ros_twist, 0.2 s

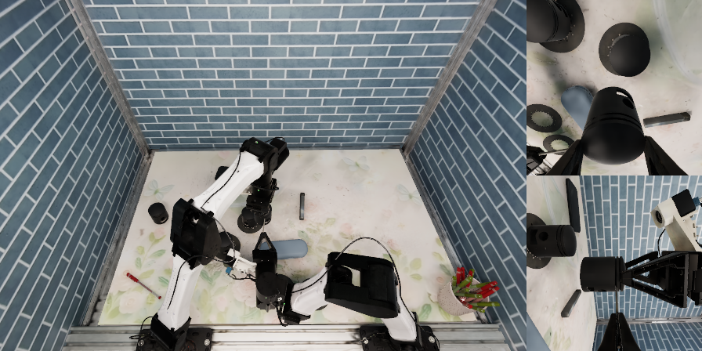R 251 58 143, 100 3 0, 0 1 100, 2. L 345 62 164, 1 -1 -100, 96 -28 2, 56. Camera -130 62 889, 64 0 -77, -1 -100 0

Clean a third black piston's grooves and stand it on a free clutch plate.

right_twist: {linear: {x: 0.002, y: -0.002, z: 0.001}, angular: {x: 0.00, y: 0.00, z: -0.02}}
right_gripper: {position: 0.000}
left_twist: {linear: {x: 0.000, y: 0.003, z: 0.000}, angular: {x: -0.01, y: 0.00, z: 0.00}}
left_gripper: {position: 0.015}
